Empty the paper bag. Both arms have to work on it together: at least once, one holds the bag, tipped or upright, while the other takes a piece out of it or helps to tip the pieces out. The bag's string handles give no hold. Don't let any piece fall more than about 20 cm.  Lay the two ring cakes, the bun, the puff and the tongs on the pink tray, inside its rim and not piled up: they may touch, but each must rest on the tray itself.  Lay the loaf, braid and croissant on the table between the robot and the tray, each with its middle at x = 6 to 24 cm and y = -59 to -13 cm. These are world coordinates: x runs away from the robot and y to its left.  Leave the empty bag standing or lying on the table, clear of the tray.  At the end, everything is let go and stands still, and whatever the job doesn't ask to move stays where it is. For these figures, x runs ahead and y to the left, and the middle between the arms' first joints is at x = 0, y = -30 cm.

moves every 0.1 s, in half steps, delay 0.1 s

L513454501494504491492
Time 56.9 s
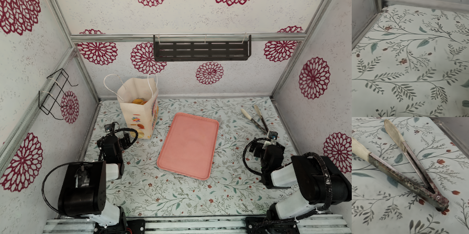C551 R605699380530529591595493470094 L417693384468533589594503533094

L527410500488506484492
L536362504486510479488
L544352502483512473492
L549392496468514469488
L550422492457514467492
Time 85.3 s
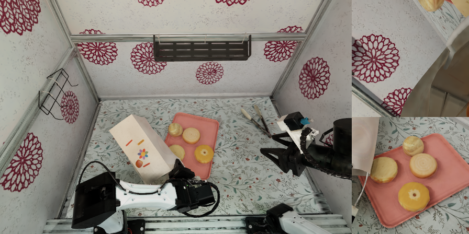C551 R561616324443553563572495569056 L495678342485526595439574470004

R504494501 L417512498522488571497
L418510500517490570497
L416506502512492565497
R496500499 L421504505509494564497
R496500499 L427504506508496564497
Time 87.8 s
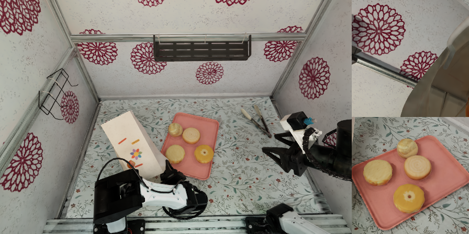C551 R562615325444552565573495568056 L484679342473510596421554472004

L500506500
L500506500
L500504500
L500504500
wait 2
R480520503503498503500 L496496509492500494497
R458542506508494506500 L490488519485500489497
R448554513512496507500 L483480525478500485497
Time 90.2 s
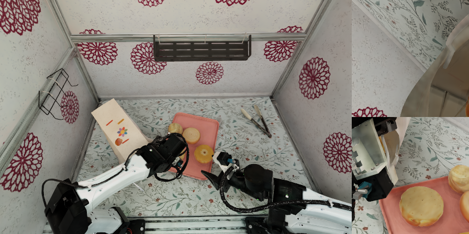C551 R522661330426531560560490579065 L472672361476559577442555440004

R432508517524500523500 L520472538480510468497
R432504517525500525500 L520466538480510468497
R432498517523500527500 L518458539480510468497
R430500515523500527500 L518450539480510468497
R430500515523500527500 L517450537480510468497
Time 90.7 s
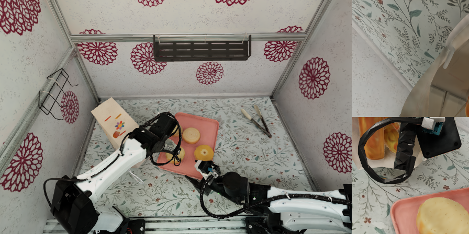C551 R508674331422524558556486581065 L469667369482573566450551431004

R432498515523500527500 L517450535480510468497
R431494521521500528500 L521464519487510472497
R430490524521500528500 L525478508495510479497
R428480526519500526500 L527488500500512482497
R419468530517500527500 L528484505504510483497
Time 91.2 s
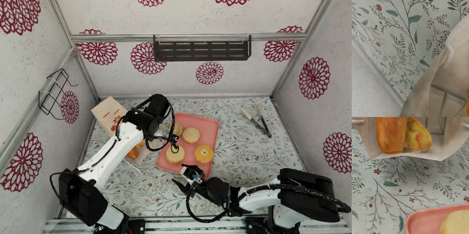C551 R495687333420518557555483582065 L468662373488581557455547424004

R419462532517500527500 L529480509506508484497
R428472532514500521500 L526478512508508484497
R452478524512500514500 L524478513509506485497
R460482522509500510500 L520478514509504487497
R465482523509502510500 L511478512510502491497
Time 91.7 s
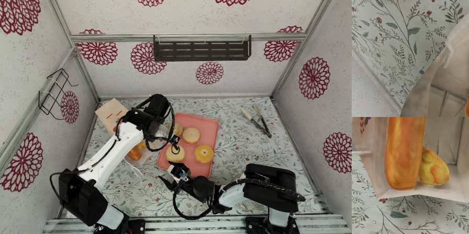C551 R482687336418508556555484582066 L470663372494583556454547425004

R463490526508502508500 L506482509507500494497
R469496526507502504500 L501488504
R476494527507502504500 L498492500
R478490526505504505500 L496496499
R480490526505504505500 L496498499
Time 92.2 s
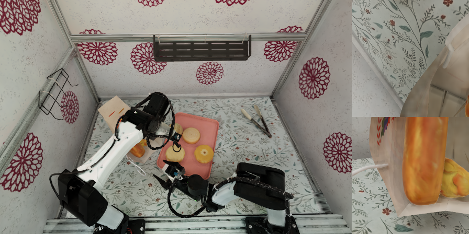C551 R476687338417505555554483583066 L472660374497581558455551427004

R479492524505504505500 L496500499
R479496524505504503500
R485496522505504503500
R491492521505504503500
R495492520505504503500
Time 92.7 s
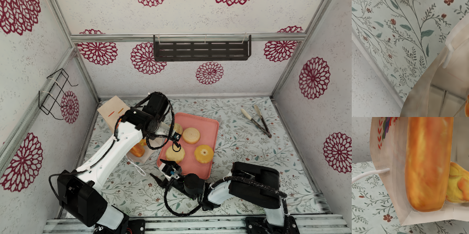C551 R473688339417504555554484583066 L472660374497581559455551427004

R497490519505504503500
R497492519505504503500
R496490517505504503500
R496492516504504501500
R498494509
R499496504
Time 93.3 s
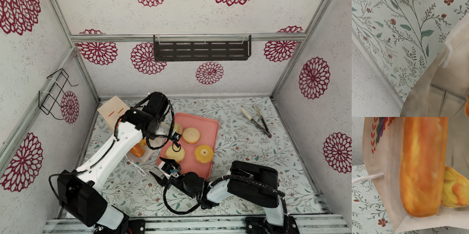C551 R472687341417502556555483582066 L472660374497581559455551427004

hold
hold
hold
R479488515506506499500
R456474529510510500500
R458476529510510498500
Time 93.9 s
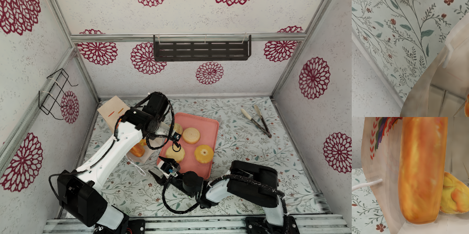C551 R470685342417500556556482581066 L472660374497581559455551427004

R457484533511512493505
R456494540512514489506
R465502533507512488500
R466506537505506488500
R465510544501502489500
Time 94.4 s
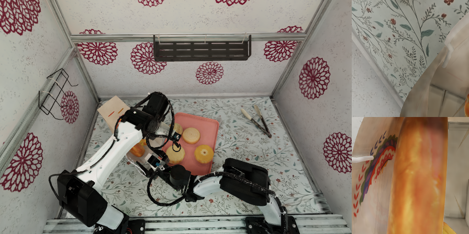C551 R460677348421493561560476576071 L472660374497581559455551427004

R455512552501496494500
R451518553499492494500
R456522540498488492500
R458524529496488493500
R462520520496488493500
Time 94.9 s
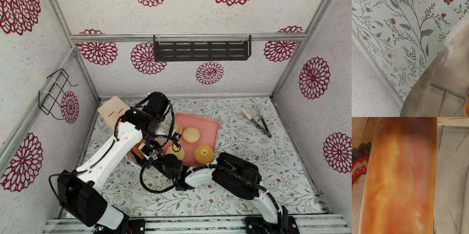C551 R453677360421491561561475575071 L471660374497581559455551427004

R463520515496490493500
R467520516496492493500
R469520518496494493500
R475520508494496493486
R482520500494496493486
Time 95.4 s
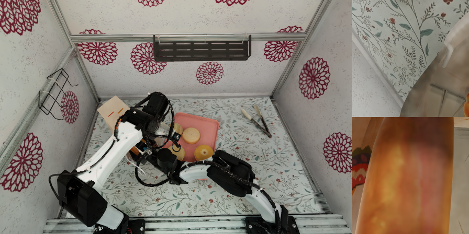C551 R446678364419491558558474578068 L471660374497581559455551427004

R490520494494498493460
R492518494495498495460
R494516493497498497460
R494514493497498497477
R494514493497498497492
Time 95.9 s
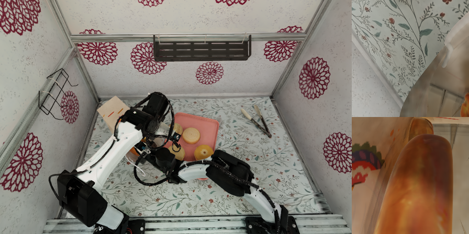C551 R445679365419493558557474578004 L471660374496581558455551427004

R494510493
R494508493
R495506495
R499504494492502494500
R501502494489506490500
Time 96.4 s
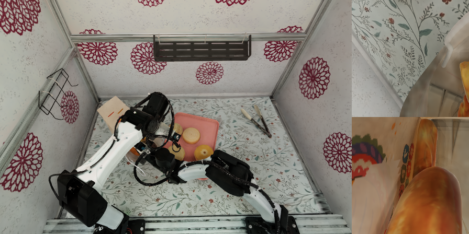C551 R445680365418495558557474578000 L471660374496581558455551427004

R504498493486510487500
R506482490485514487500
R510470489484516485500
R512464491484516485500 L502496501
R517458492486518487500 L502496501
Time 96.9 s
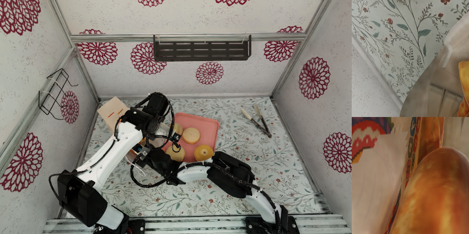C551 R445685363421509561557474578000 L471661373496581558455551426004

R518454491487520489500 L502496501
R518450489489520488500 L502496501
R518446489489520488500 L502496501
R522444488491520488500 L502496501
R526444487491520490500 L502496501
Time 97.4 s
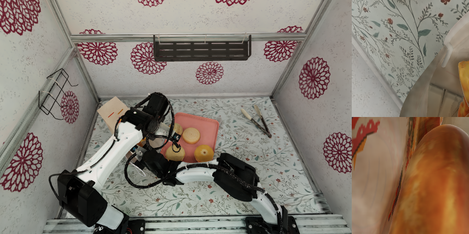C551 R446686361429524566561473575000 L471661373496581558455551426004

R527446485491522490500 L502496501
R529448483493522487500 L502496501
R532448480493522489500 L500496502
R536448471495518489500 L502496501
R535448467498514492500 L502496501
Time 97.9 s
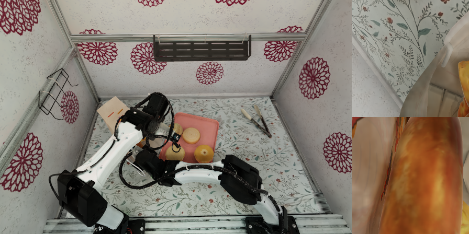C551 R449685359440535572566470569000 L471661373496581558455550426004

R533446467501512496500 L502496501
R530448472502510500500 L502496501
R527450485503510503500 L502498501
R529456491503510503500
R531460492503510503500
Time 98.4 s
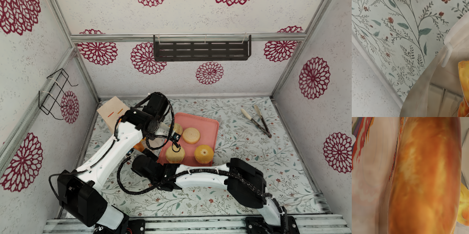C551 R451683353445539574567468567000 L471660374496581558455551426004

R534464488502510501500
R535464483502508501500
R531464484502508501500
R528466489502506501500
R526468496502506501500
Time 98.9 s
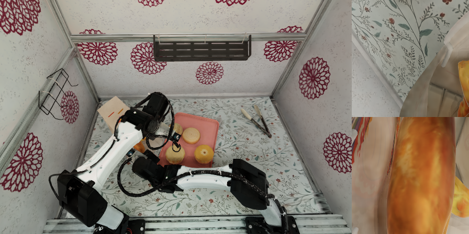C551 R453682352447540575568467566000 L471660374496581558455551427004

R524470498503506503500
R524470498503506503500
R522468499503506503500
R516466498503504503500
R508476498
